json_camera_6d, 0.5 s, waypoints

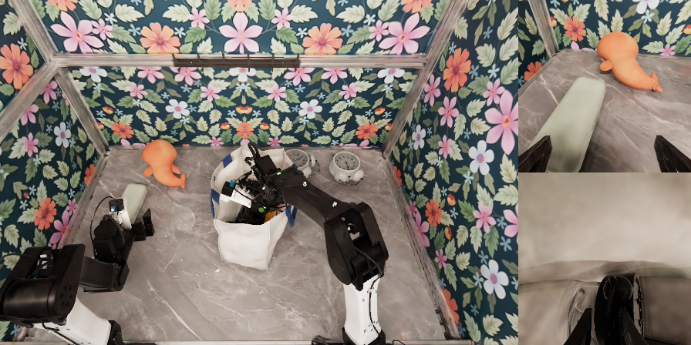R -63 152 880, -66 59 46, 18 -48 86, 25. L -393 129 939, -10 -55 83, 99 -8 7, 92. Camera 900, 0 -64 -77
{"right": {"position": [-0.063, 0.152, 0.880], "rotation": [-0.726, -0.655, -0.210, 0.181, -0.477, 0.860], "gripper": 0.025}, "left": {"position": [-0.393, 0.129, 0.939], "rotation": [-0.030, -0.832, -0.554, 0.994, -0.083, 0.071], "gripper": 0.092}}

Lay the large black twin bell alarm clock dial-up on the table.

{"right": {"position": [-0.063, 0.151, 0.879], "rotation": [-0.726, -0.655, -0.210, 0.181, -0.477, 0.860], "gripper": 0.000}, "left": {"position": [-0.393, 0.129, 0.939], "rotation": [-0.030, -0.832, -0.554, 0.994, -0.083, 0.071], "gripper": 0.092}}
